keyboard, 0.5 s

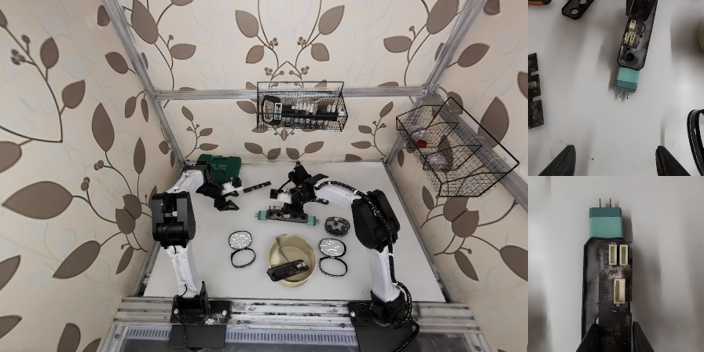R 63 817 527, -46 88 11, 16 -5 99, 25. L -151 769 543, 68 73 6, 9 -1 -100, 65. Camera 887, -3 75 66, 100 4 0

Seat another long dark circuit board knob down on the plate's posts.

R> d1 x7
